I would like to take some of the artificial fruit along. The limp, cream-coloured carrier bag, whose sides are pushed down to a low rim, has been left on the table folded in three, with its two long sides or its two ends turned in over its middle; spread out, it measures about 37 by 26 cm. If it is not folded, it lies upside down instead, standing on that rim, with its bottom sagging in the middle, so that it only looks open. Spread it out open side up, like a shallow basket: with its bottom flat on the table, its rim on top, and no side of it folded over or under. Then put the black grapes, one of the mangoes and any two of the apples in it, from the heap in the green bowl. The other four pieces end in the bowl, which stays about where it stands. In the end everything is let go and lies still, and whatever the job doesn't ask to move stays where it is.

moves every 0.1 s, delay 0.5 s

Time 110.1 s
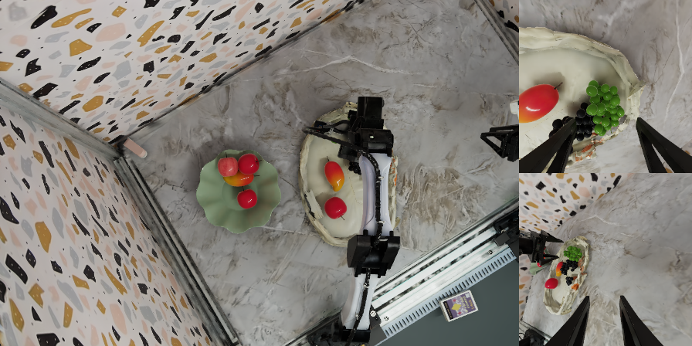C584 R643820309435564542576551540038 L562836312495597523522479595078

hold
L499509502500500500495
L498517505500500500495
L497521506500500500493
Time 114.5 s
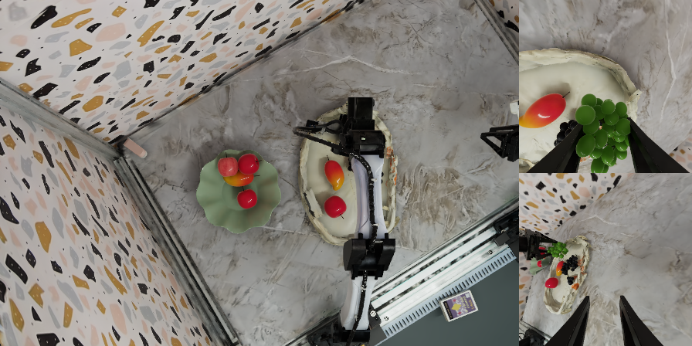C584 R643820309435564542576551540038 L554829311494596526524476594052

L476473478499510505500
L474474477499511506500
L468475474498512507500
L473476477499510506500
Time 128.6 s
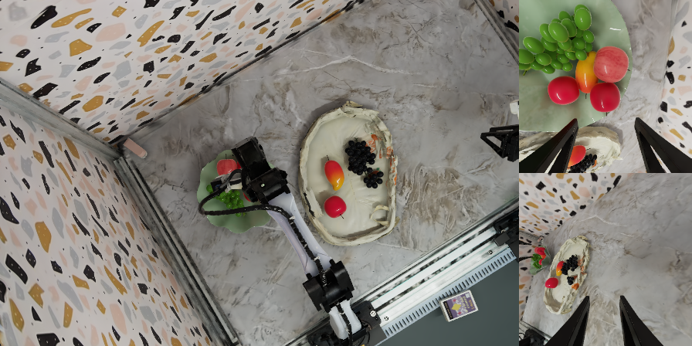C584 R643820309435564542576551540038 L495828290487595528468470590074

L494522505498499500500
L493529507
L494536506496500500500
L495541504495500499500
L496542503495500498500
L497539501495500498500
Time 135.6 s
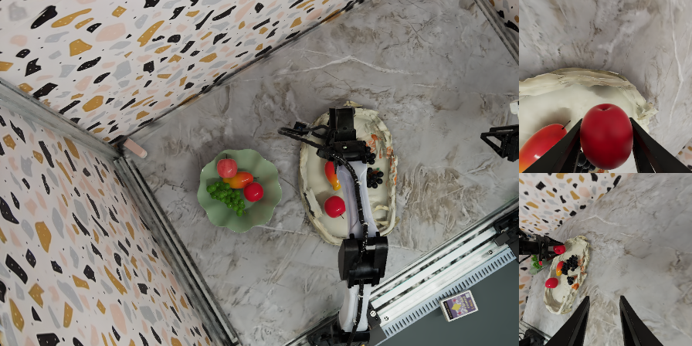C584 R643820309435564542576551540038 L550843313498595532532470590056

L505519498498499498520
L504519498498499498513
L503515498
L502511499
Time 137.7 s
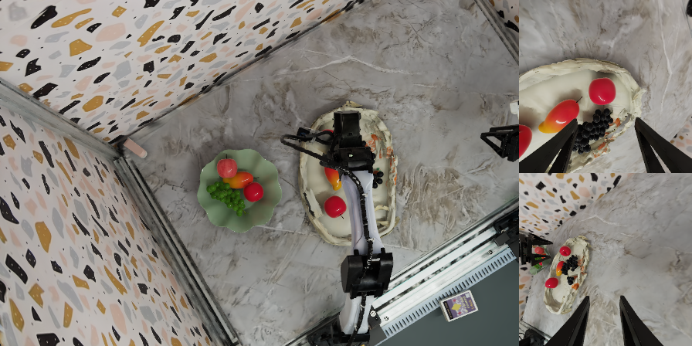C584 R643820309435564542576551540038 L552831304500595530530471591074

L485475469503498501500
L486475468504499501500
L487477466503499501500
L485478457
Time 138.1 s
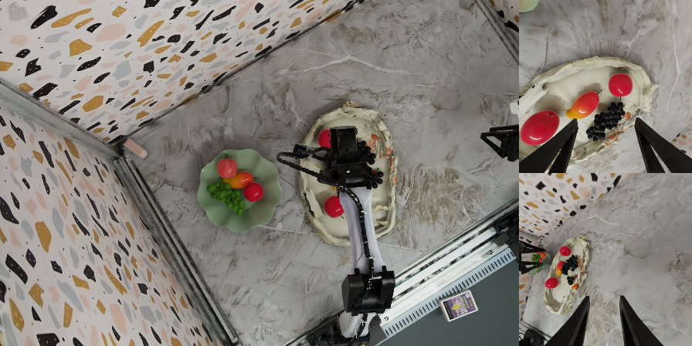C584 R643820309435564542576551540038 L548828292499596528527474593074

L487478468503499502500
L488478467502499502500
L488480463
L486481457500499501500
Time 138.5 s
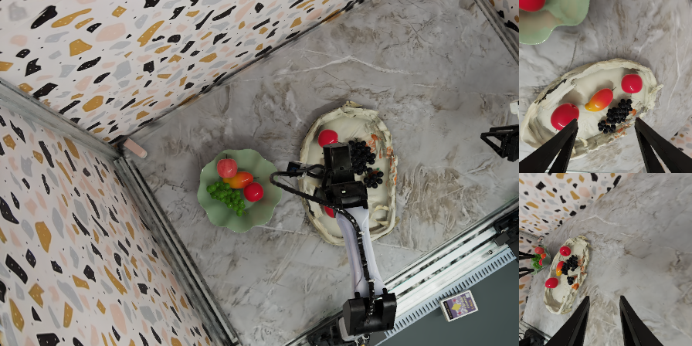C584 R643820309435564542576551540038 L544824282498596528523473593074

L488482463
L491483468
L493487472501501501500
L493489473
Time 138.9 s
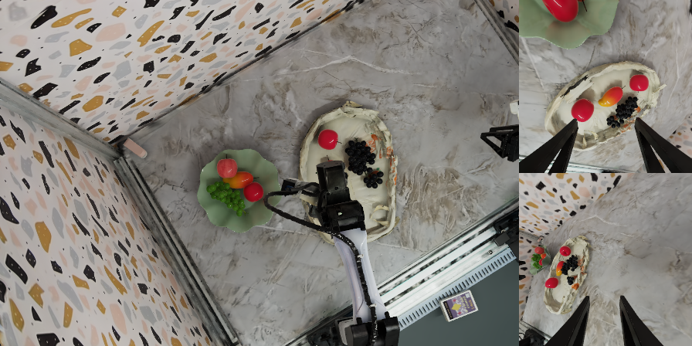C584 R643820309435564542576551540038 L540819272497595530521471594074

L494488476
L496487480501501501500
L497489482
L497491483
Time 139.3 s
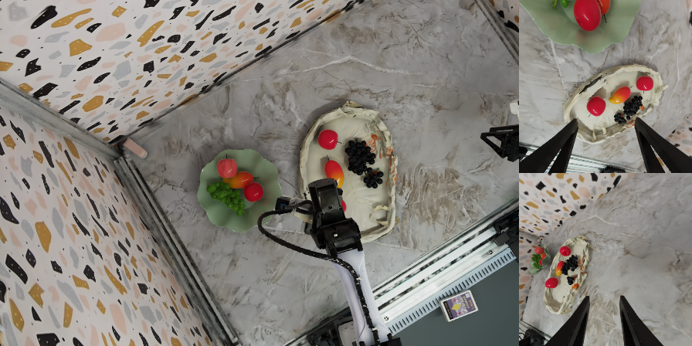C584 R643820309435564542576551540038 L537816263496595530518471594074

L497491484
L497491484500500501500
L497490485
L497491487
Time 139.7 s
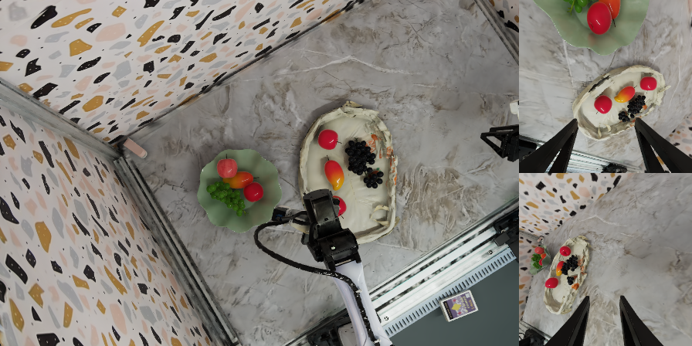C584 R643820309435564542576551540038 L535814258496595530518471594074

L498492489
L499493491
L500493492
L499493493
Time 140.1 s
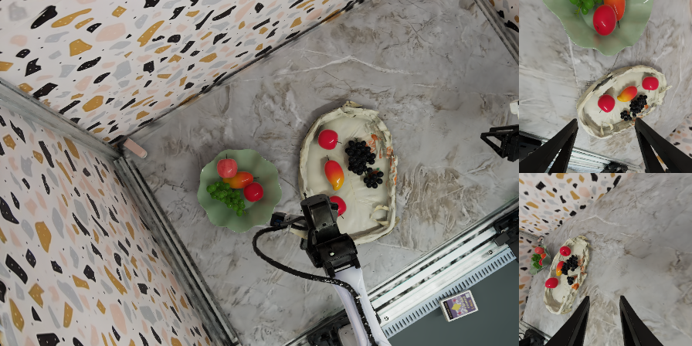C584 R643820309435564542576551540038 L534813255496595530517471594074

L499493493
L499494494
L500497496
hold
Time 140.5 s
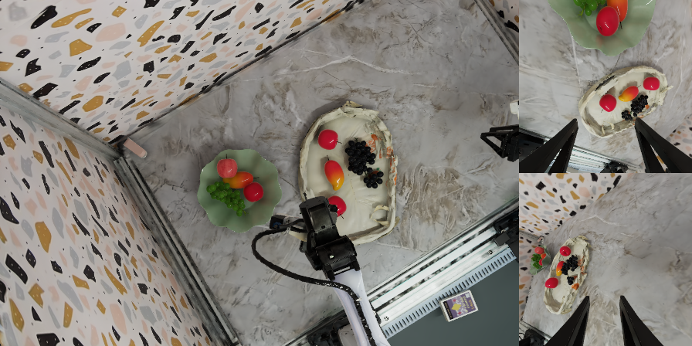C584 R643820309435564542576551540038 L534813254496596529517472594074

hold
hold
hold
hold
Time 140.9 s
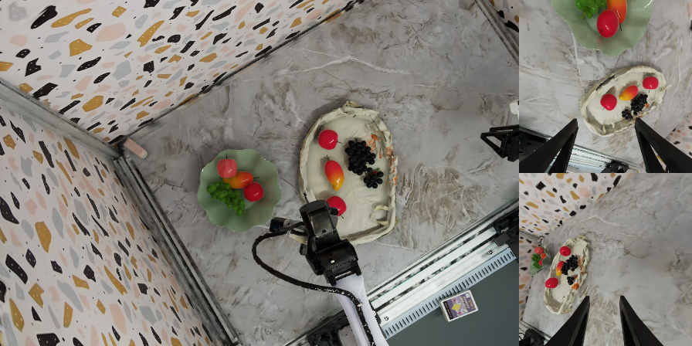C584 R643820309435564542576551540038 L534811253495595531518471594074

hold
hold
hold
hold
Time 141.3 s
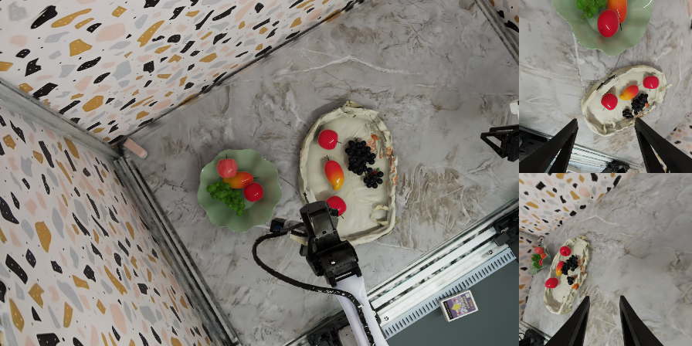C584 R643820309435564542576551540038 L534811252495595530518471594074

hold
hold
hold
hold
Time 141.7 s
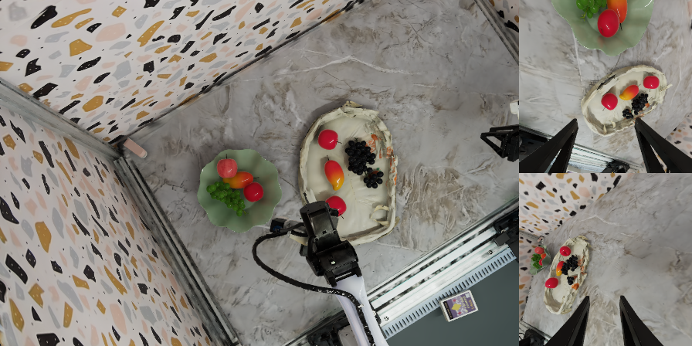C584 R643820309435564542576551540038 L534811252495595530518471594074

hold
hold
hold
hold
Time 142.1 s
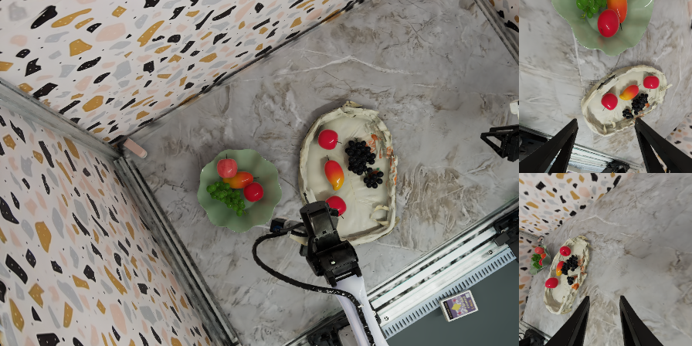C584 R643820309435564542576551540038 L534811252495595530518471594074

done
